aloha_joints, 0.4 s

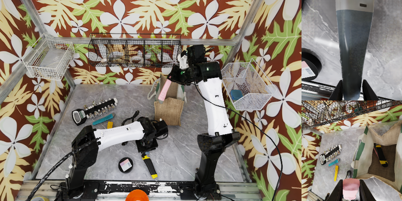R joints 11 110 141 -77 -20 22, 427 -153 381, 56 46 -69, 11 -87 -49, 24. L joints -62 117 96 -70 0 -81, 183 -34 80, -2 3 -100, 32 -95 -3, 28. Camera -120 -56 886, 63 0 -78, 1 -100 0
[-1.081, 2.047, 1.675, -1.219, 0.007, -1.406, 0.31, 0.196, 1.919, 2.466, -1.350, -0.347, 0.378, 0.26]

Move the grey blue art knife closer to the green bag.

[-1.169, 2.253, 1.924, -1.255, 0.010, -1.723, 0.00, 0.158, 1.994, 2.495, -1.114, -0.320, 0.380, 0.00]
